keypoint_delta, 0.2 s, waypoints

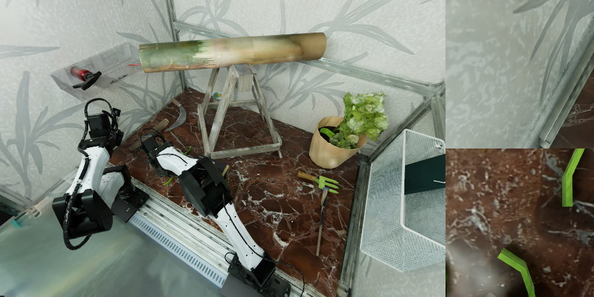R -226 755 469, -4 94 35, 100 2 8, 29. L -499 632 596, -42 53 74, 84 54 9, 22. Camera 782, 0 78 62, 100 0 0

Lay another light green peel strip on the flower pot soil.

R501509502500502495509501497 L500500500504502500496498500
